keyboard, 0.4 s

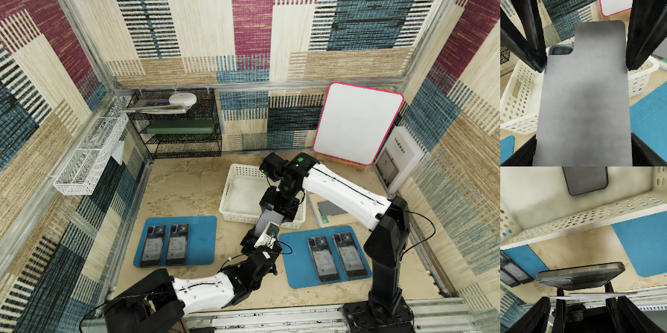R 65 693 382, -24 97 -4, 88 20 -43, 69. L 32 748 337, 24 38 89, 89 29 -36, 76. Camera 879, -2 76 65, 100 2 0

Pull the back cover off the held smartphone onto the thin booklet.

R> d62 r24 w46 i2 e5 j1 x5 L> a34 r6 s24 k4 q3 l4 x17
